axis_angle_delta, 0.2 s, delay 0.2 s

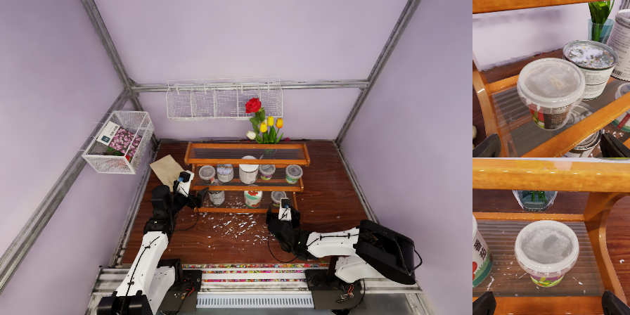R 260 -130 81, 93 -4 -36, -3 -100 3, 92. L 309 223 203, 82 -51 -28, -52 -85 2, 84. Camera -123 59 891, 64 1 -77, 0 -100 -1

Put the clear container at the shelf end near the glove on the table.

right position: 5.1 0.8 0.6; rotation: 0.72 -0.15 0.67 1.8; gripper: 9.3
left position: 4.8 -2.3 0.9; rotation: -0.12 -0.83 0.55 1.0; gripper: 8.5
